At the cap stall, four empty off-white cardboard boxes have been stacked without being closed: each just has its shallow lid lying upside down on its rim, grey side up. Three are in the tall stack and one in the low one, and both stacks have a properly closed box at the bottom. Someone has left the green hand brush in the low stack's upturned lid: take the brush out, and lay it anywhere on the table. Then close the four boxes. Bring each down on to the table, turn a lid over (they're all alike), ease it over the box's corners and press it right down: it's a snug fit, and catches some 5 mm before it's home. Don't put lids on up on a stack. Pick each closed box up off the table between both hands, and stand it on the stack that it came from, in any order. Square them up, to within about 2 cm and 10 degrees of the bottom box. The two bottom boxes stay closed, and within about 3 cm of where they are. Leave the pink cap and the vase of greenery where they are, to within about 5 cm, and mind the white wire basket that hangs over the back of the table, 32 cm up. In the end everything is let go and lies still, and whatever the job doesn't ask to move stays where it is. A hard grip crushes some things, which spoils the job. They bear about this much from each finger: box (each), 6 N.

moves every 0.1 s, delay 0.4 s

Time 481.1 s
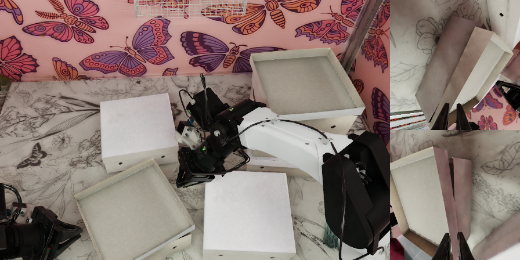C551 R491675348448585488582553522013 L440675321555573541532437571013

R501511494462561481505 L500511503464459484505
R501509493470548485505 L500511501470467488505
R501507494478536488500 L500511499476475491500
R503503494487522492500 L499508497484484495500
R503500496492512494500 L498507496490490498500
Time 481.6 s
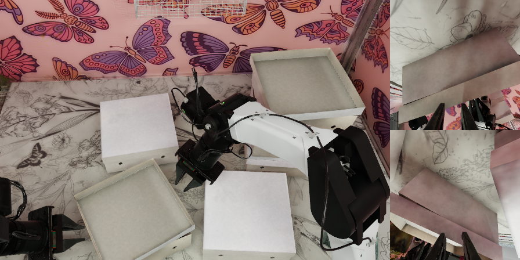C551 R491678349456588482570521431025 L441677321557575533474479594025

R503499496496506496500 L499505496494493500500
R503499496497503496500 L499504496495495500500
R504499495498502496500 L498505495496496501500
R504499495498501497500 L498505495496496501500
R504499495498500497500 L498505495497497501500
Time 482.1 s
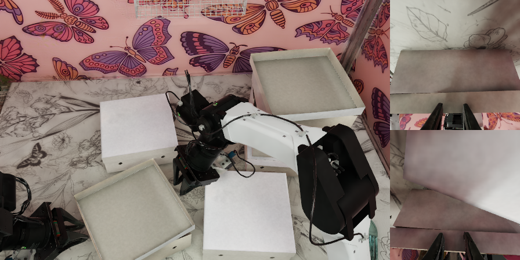C551 R490680349457588480548504412027 L441679322558575531456497590027

R503499497 L499504496497498500500
R502499498 L499502497
L500501498
L501500498
hold
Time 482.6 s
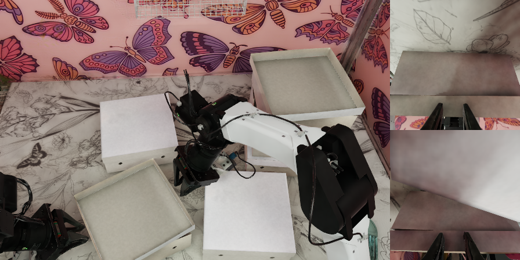C551 R491680348459589479546500411027 L441680322557576530453500588027

hold
hold
hold
R496500501500498501500 L500500500500498500500
R493500501500496501500 L501500499500495500500
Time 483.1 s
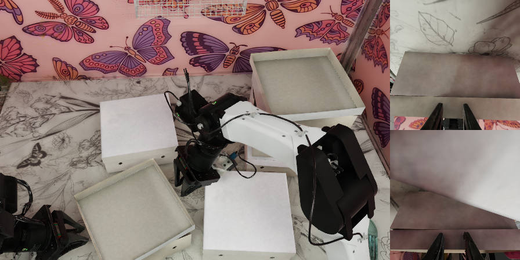C551 R491680348460589479546500411027 L441680321557577529453501588027

R490500501500495501500 L503500501501495500500
R489500499500494501500 L506499504501496500500
R489498497500496502500 L507497507502499499500
R490497496499497503500 L507496508502501498500
R489495493498497505500 L506494509504502497500
R486493491497497506500 L507492509504503496500
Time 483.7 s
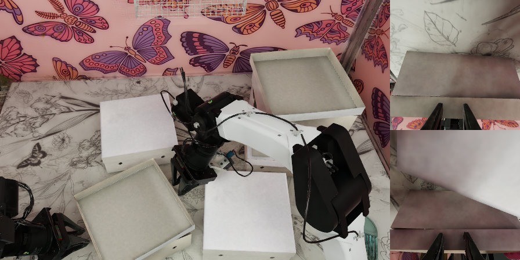C551 R489680348460589478548500412027 L442680320556577531450501587027

R487492491497497506500 L507491507504503496500
R488490491497497506500 L507489505503503496500
R487485492496498508500 L509482505504503495500
R487479492496499510500 L510476505504504494500
R492471489495502515500 L516467507506506491500
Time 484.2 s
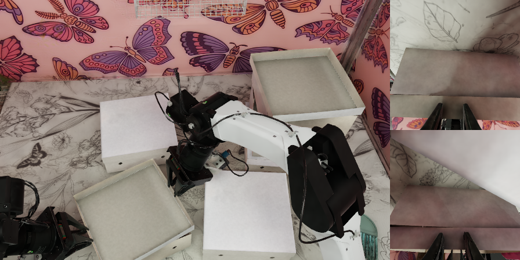C551 R487680348460589477550500413027 L443680320557576531450501587027

R497463486494505520500 L521460509509509488500
R508454478493510527500 L531455510512514484500
R514445475494513532500 L538453510513518481500
R520440472498514537500 L544450509518522479500
R521438473503513541500 L546447511522524478500
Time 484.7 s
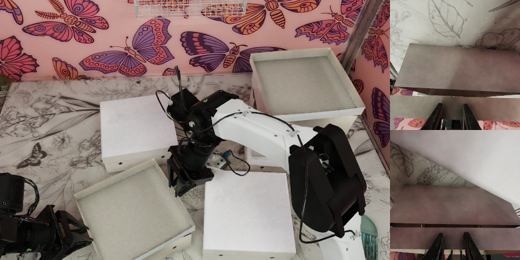C551 R489679346460588475548497413027 L444677320558576530452502588027

R523438470514510546500 L549443510533527476500
R524438468523508548500 L550439509541530474500
R524441467536502548500 L548441505551532472500
R522443466546496546500 L543445501558533471500
R515449471555488540500 L534452499562531472500
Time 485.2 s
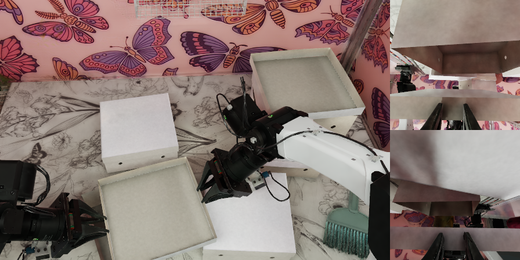C551 R505667336434573484527504404027 L456666321574563523472497596027

R511454475561484533500 L527454498565530474500
R504459482564480524500 L517457497568526478500
R500462485568478517500 L511459494570524481500
R497466487570478511500 L507463493572521484500
R496470486571478508500 L505467491572520487500
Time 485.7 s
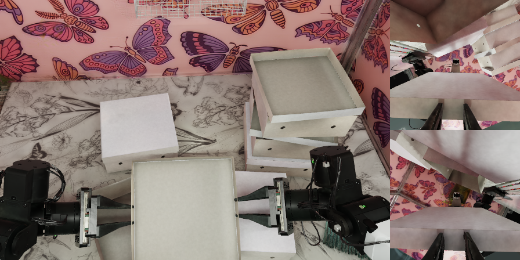C551 R521655325407531519501555416027 L471656323594528520498448585027

R496476485571479504500 L504473490572519490500
R496480483571480502500 L504477490572518492500
R496488482568481499500 L504485490570517494500
R496495481566482497500 L503492491567515496500
R496500480560483496500 L503496491562513497500
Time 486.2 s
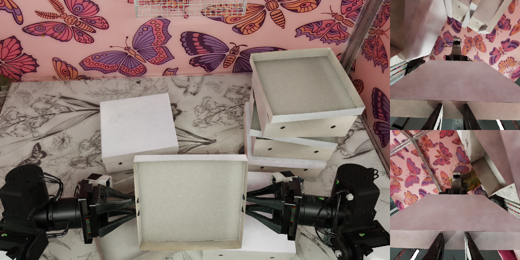C551 R522650326402508517500592460027 L472651324599508514501409541027

R496502482555484497500 L503498492557512497500
R496501485550487497500 L503498494552511498500
R497501489545489497500 L504497495547510498500
R498500491542491497500 L504498494543509499500
R498502491539492497500 L504501493540508499500
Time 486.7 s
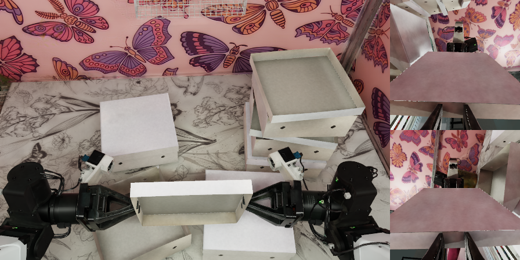C551 R522651325400503506504597523027 L472652324600503503503402479027

R497504490536493497500 L504501494538508500500
R497505489534493497500 L503501494537508500500
R497504491533492497500 L503501495536508501500
R497504493533492496500 L502503494536508501500
R496506496534492494500 L501505496536508503500
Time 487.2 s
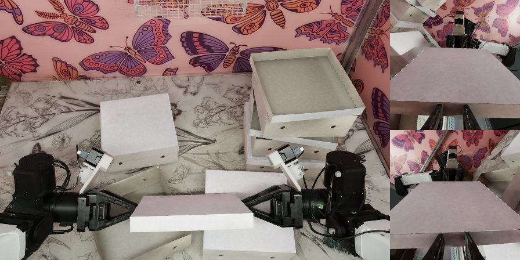C551 R522654324400507499504574567027 L472655323600507498504424435027

R495509496535493492500 L501505497537509504500
R493512501540493488500 L498506500541509508500
R490513505544492485500 L495508501545509511500
R484514510543491482500 L490510502544507515500
R479514512541492481500 L487511502541506517500
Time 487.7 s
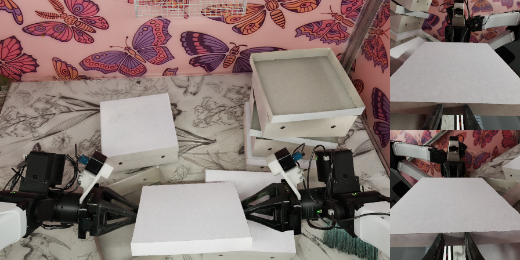C551 R522655324401513496503550587027 L472657322599514495503447415027

R475512511533492483500 L484506502534504516500
R472508512527492486500 L484502503527503515500
R471502514520492490500 L484499505518502512500
R470497515515493493500 L485497506513500511500
R474493515512494496500 L488495507509500508500
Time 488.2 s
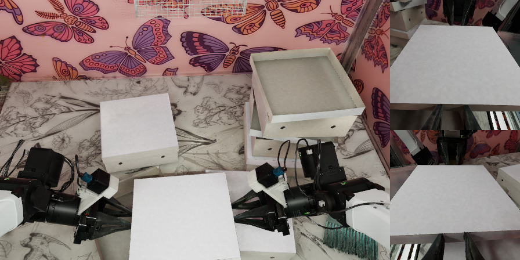C551 R517664325408538496499506600027 L466665323590542502507491401027

R477490513510495498500 L490494507507500506500
R483487510509496501500 L495490507506501502500
R487485507507496504500 L500489507506502499500
R490485505506497505500 L503488505505503497500
R491486504505497506500 L504488505505503496500
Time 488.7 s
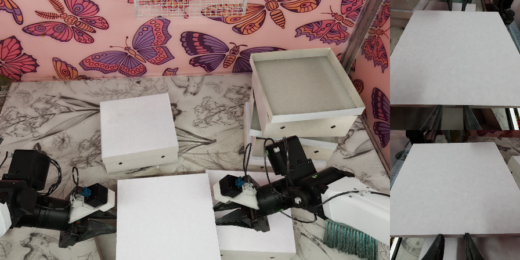C551 R509670327416555495492497600027 L459669323580559510511503401027

R492486503506497506500 L505487505505503495500
R492486503506497506500 L505488505505503495500
R492486503506497506500 L505488505505503495500
R492486503505497506500 L505489504504502495500
R493487503505497505500 L506490502503502495500
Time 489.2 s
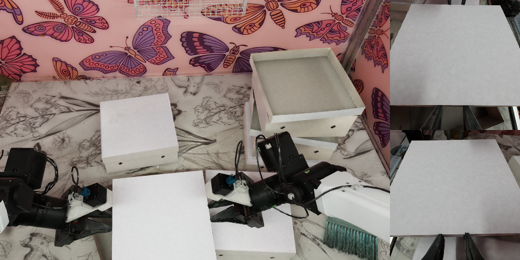C551 R508670329418557495491495599027 L457670324577563512512504401027

R494488502504497505500 L506492500502502495500
R494489501503497505500 L506493499501502495500
R494489501503497505500 L506493499501502495500
R494490500503498505500 L506493499500502495500
R494490500503498505500 L506493499500502495500
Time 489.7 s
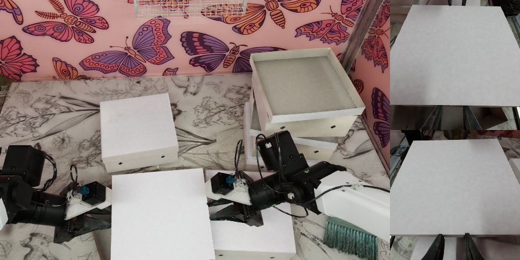C551 R507669329418556496491493599027 L456669325577563513511507401027

R494490500502498505500 L506493499500501495500
R495491500502497504500 L506493498500501495500
R495491500502497504500 L506493498500501495500
R495491500502497504500 L506493498500501495500
R495491499502498504500 L507493498500502495500
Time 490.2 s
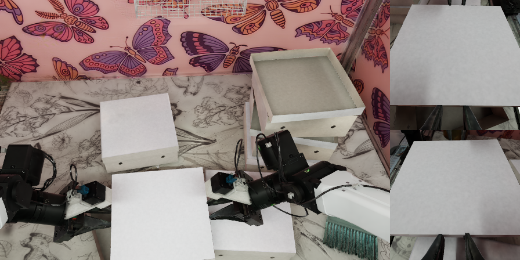C551 R507669330417556496491492599027 L456668326577563513510508401027

R495492499502498504500 L507493498500502495500
R495492499502498504500 L507493498500502495500
R495492499502498504500 L507493498500501495500
R495492499502498504500 L507493498500501495500
R495492499502498504500 L507493498500502495500
R495492499502498504500 L507494497500502495500
R495492499502498504500 L507493497500502495500
R490491498502494504500 L502495496498499498500
R485491496503491504500 L498496495496496501500
R477495501502485504500 L489499496496489506500
R471500503501481503500 L482501497496484509500
R469506509500478504500 L481503499496479510500
R470508508498476505500 L482507500496478510500
R472508509497477506500 L487511501496479509500
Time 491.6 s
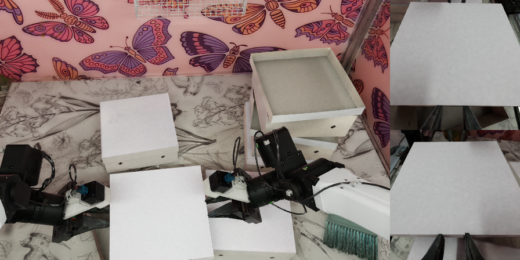C551 R506668331418556495488491599027 L455668325575564515513508401027

R473509509496478506500 L491514501496481508500
R479509504496484506500 L496518501497489505500
R482509498495489507500 L500520501499495501500
R483504489493493507500 L497517503500499499500
R481500488492495506500 L493513505
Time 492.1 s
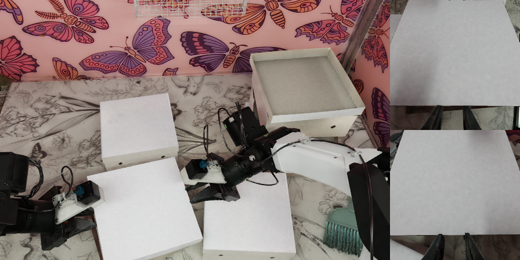C551 R495675342422560481468488594027 L448668325559575530534511406027

R477497489492495506500 L488507510
R477496490492496505500 L488505510503501499500
R482498489490497502500 L492506508502502498500
R488500488490498500500 L496505507501502498500
R491501488489498498500 L500505506500502497500
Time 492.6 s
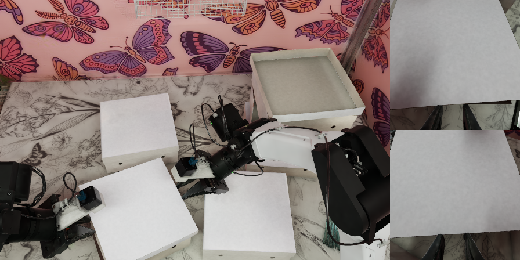C551 R490680347424560475460487591027 L444674324554578531541509409027

R493503486489498496500 L502506505500502497500
R494505487490498495500 L503506505500501497500
R495507487491499493500 L503508505500501498500
R498511488492499493500 L502510503500501499500
R500514488494499492500 L501513501500501501500
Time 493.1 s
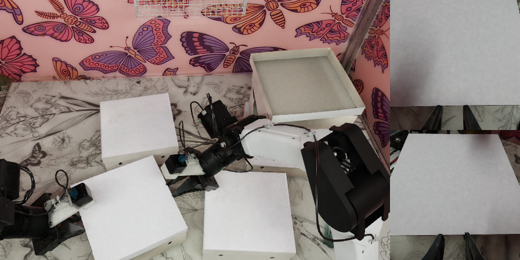C551 R485680348424559473459488590027 L439678326551581529543505410027

R504516489493500492500 L500514497499501501500
R508517490493500492500 L498514495498501502500
R512512492493500493500 L496511494497501502500
R516509494492501493500 L494508493496500502500
R516503495493501494500 L494501495497500502500
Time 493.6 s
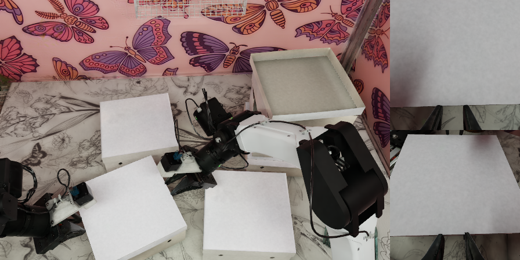C551 R485681349427563473458490590027 L438681326551582527544502410027

R516500497493502494500 L494496498498499502500
R516502496493502494500 L494496499
R515505494492502494500 L494499500499498503500
R516508493492502494500 L494503498499498503500
R516508494493502494500 L494503498499498503500
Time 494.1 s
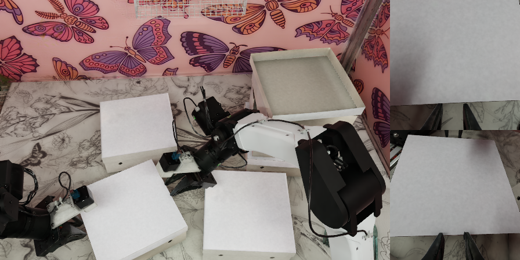C551 R485680349429564472457491590027 L439682325552582524542500409027

R515508494493502495500 L493503498499498504500
R515508495493502495500 L493504498499498504500
R513508495494502495500 L494504499499498504500
R510507495495501496500 L494504499499498504500
R506506495497500497500 L495504499499499503500
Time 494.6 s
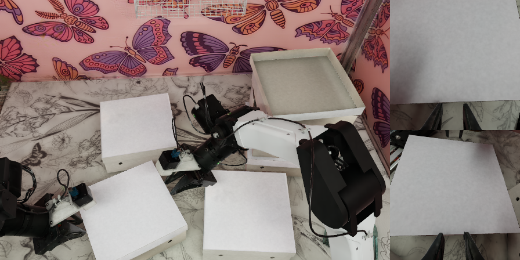C551 R485679349429565471457493590027 L439681326553581524541500409027

R503506496 L497503499
R502505498 L499502499
R502505499
R501504499
R501504500
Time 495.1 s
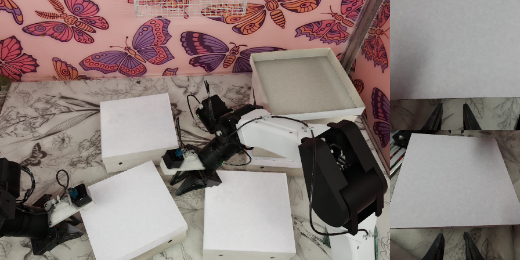C551 R488680348431565470458498591027 L437681325550583524542501409027

R501503501
R500502501
hold
hold
hold
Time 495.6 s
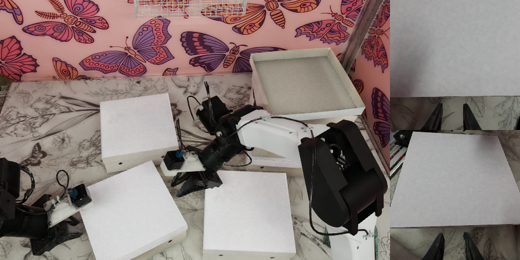C551 R488680348431566469458498591027 L437681325550583524543501410027

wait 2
R503499501500501498500 L498498497497497500500
R506498502500502495500 L496496495495495501500
R509492499511501485492 L495488505492490509492
R511484496522500477492 L494480518490486516492
R505476485539496471485 L500477538493481524485
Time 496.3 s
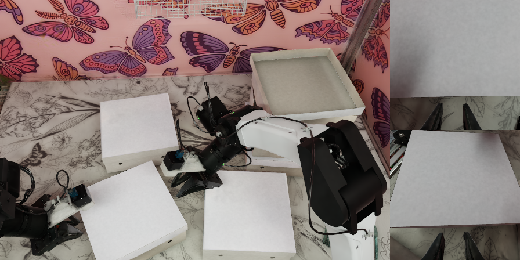C551 R489681348432566469458499591027 L437681325550583524543501410027

R497468472551492469489 L504483550495474528489
R493478464550491474491 L509496548500472526491
R491491468546492481500 L510503548505472523500
R495504485532497489496 L506507537508479515496
R495506499520501495500 L504507529508487508500
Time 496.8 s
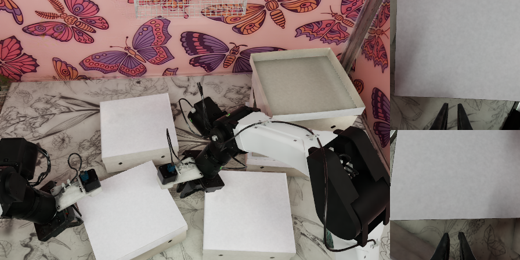C551 R491680344450585484452489587011 L439676330535592517549497413011

R492500511512504501500 L500505523508492504500
R490497513509504504500 L501506518506495502500
R490501510506503505500 L500509514504497501500
R489504508504502504500 L501510512504498501500
R487508509504502504500 L501514513504499501500
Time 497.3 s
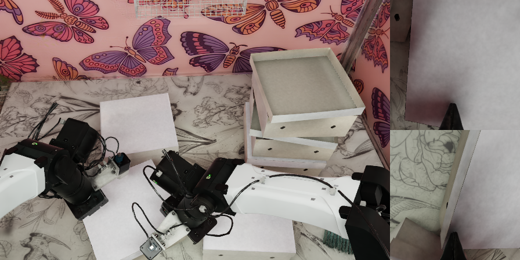C551 R490682328471595515434469568000 L444680340510598520564509424000

R485514510504502504500 L502517516504499501500
R486520509503502503500 L502519515504499501500
R486526509502502502500 L502524515503499501500
R488528507 L502526513503499501500
R489531507501502500500 L501526512502499501500
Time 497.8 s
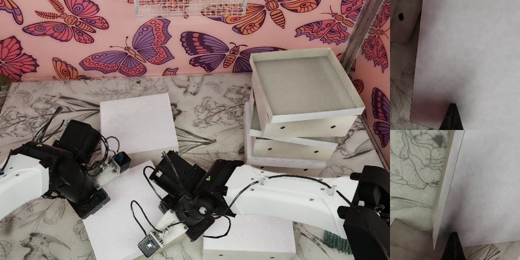C551 R488682330469594518435466568000 L444683341509598520566510425000

R493525504500502499500 L500522508501499502500
R497519501 L499516505500499502500
R502507496499502498500 L499505501
R508499490497501497500 L498494497498499502500
R513491489490505497500 L494486489496492497500
R518482488483508497500 L491476482495486491500
R520478498470516498500 L486472472496473480500
R516474512462524501500 L482472468498463472500
R509483527455531504500 L484489465497455464500
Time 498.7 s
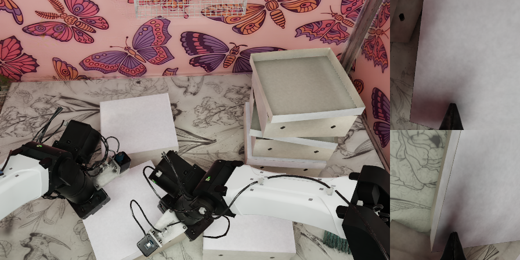C551 R488682330469593518436465568000 L444682341509598520566509425000

R505493529449534506500 L489504465495451459500
R497509528447533507500 L498519478496452456500
R488517528448532509500 L503524493500454456500
R481522518457525509500 L509526508503465463500
R477523510466519508500 L510523518504474470500
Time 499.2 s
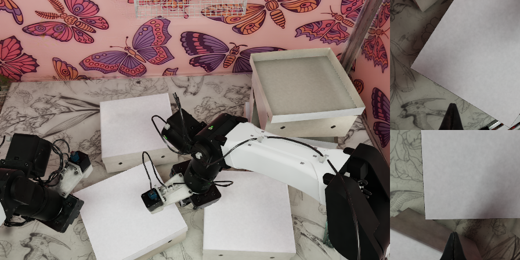C551 R494677340472596491456495590000 L436676329526593526590486459000

R480512497478511506500 L511515519504486481500
R481503492487506505500 L510509516504494490500
R487493491493503504500 L506500515506497496500
R489491493496502503500 L503496514506499498500
R491492494497501503500 L500495512506499499500
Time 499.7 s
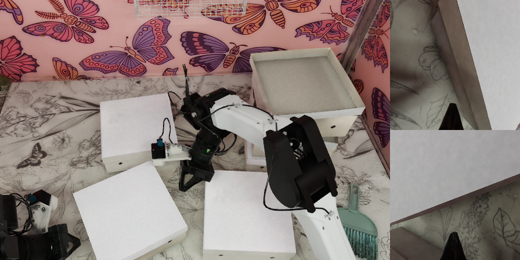C551 R492693354459581457489542590000 L436691321547578541583445511000

R491493494497501503500 L499495510505499499500
R492493495497501503500 L499496508504500500500
R492493495497501502500 L500496507504500500500
R493494496 L500497505
R495495497 L500497504
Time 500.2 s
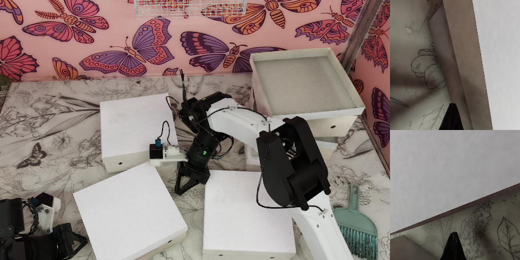C551 R490694353456577454491547588000 L438693323549575544579440514000

R498496499 L500498502
R500497501
R500497502
R501498502
hold
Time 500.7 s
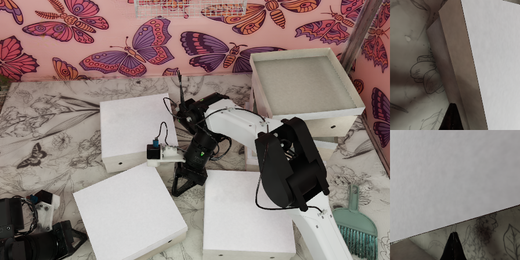C551 R488693352455575452491550586000 L438692325549573547579439512000

hold
hold
hold
hold
R498501499 L500501500499499500500
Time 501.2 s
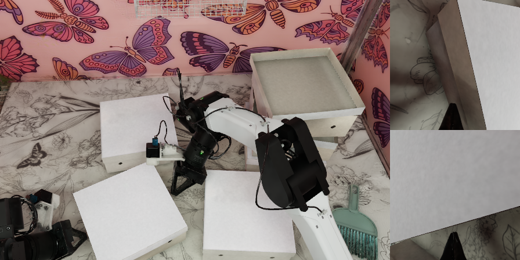C551 R487692352454575452491550586000 L438692325549573548579439512000

R495501498 L500501502499498500500
R490500496500500501500 L504499503500498499500
R486499493 L507498505501499499500
R482496490499499503500 L508497503501500498500
R481494489498499505500 L508496503501501498500
R486489491498500504500 L505492500500500498500
R487484492498500504500 L506486499499502497500
R487473493498503505500 L507475498499502497500
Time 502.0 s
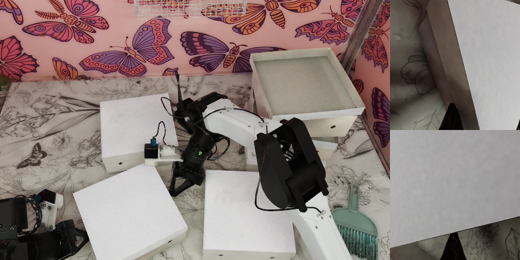C551 R486692350454575452491550586000 L440691325552572547577437511000

R488461495499506505500 L507463500500502496500
R491445498500514505500 L509447508504503496500
R494429500502521506500 L510437514506503495500
R498424509502529507500 L513433529509505494500
R498426519503534508500 L514437539509506493500
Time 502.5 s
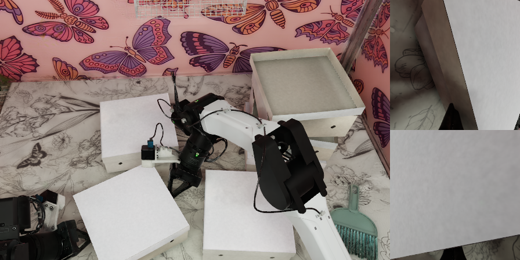C551 R485691349455574451494553585000 L442690324552573544577437514000

R496443533502536509500 L514451550508507493500
R494457542501536509500 L514459559509507493500
R491472550500535510500 L511467565509507493500
R489479554501534510500 L509472568510507493500
R487482556502533510500 L507475569510507493500
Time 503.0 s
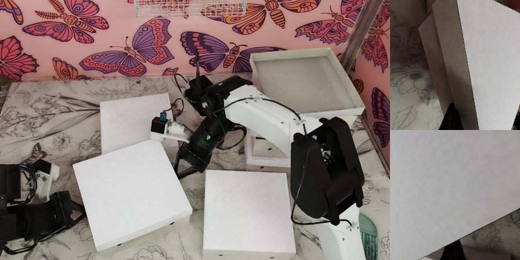C551 R489670353442575468521552583000 L443670333554570546576436509000

R485480556504531510500 L505478570510508493500
R482483556504529509500 L503482570509508494500
R481488556504526508500 L503484569509508494500
R480492557504523507500 L504486566509508494500
R479494558506521505500 L505486564509508494500
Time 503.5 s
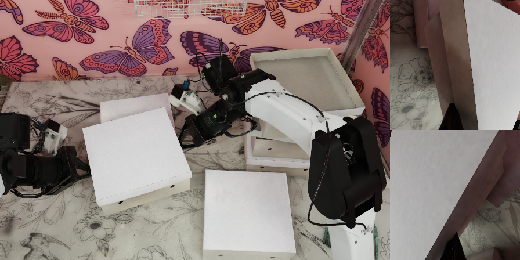C551 R489666371431572495554556563000 L443666355558570542574433510000

R479495552507517504500 L507490558509508494500
R479494547509513504500 L508494552508507495500
R479496537509509504500 L509500538507507495500
R479498530510505504500 L510504529506507495500
R479497521510502504500 L511505518505507495500
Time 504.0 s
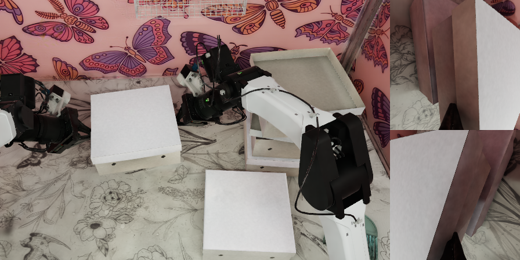C551 R487667390432572516571558541000 L439667381560568542573432507000

R480496516510500505500 L511505512505506495500
R482494513510499505500 L509504508505505496500
R485497512510499504500 L508504506504505497500
R493500512508500502500 L503506503502504498500
R501503513507502500500 L498508500500503499500
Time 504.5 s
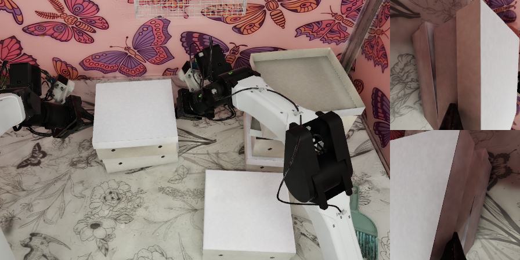C551 R486673399437574524577555532000 L437672393561567542573431505000

R507498512506502499500 L493503497
R513494511506502499500 L487499496
R513488510506502500500 L486495495499501499500
R514484508507502500500 L485491497500500500500
R511482508507502500500 L490490500
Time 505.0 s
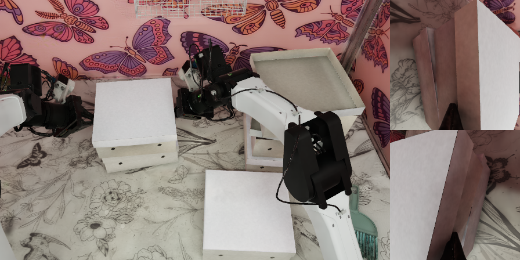C551 R486674401437573526577555533000 L437673395561566544573431502000

R506479507508501501500 L494489502503501501500
R502475508510500501500 L496489503504501501500
R502474508510500501500 L496489504504501501500
R502474508510500501500 L496489504504501501500
R502474508510500501500 L496489504504501501500
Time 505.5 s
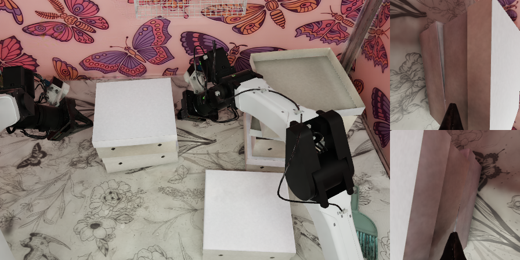C551 R489677401438575525578555530000 L434673392562567541572431505000

R501477508509500501500 L497490504504501500500
R501484508507501501500 L498492502
R502494507504501500500 L499495501
R502502505 L500497501
R502505502
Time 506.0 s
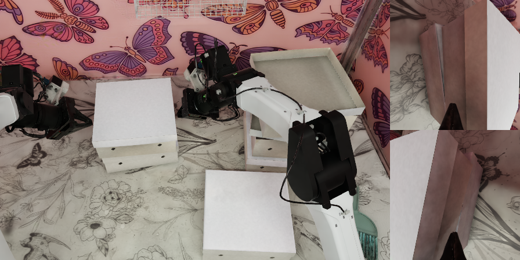C551 R489673401437573527578554532000 L433672393562566542572431503000

R501505501
R499505500
R499505500
R499505499
R499505499
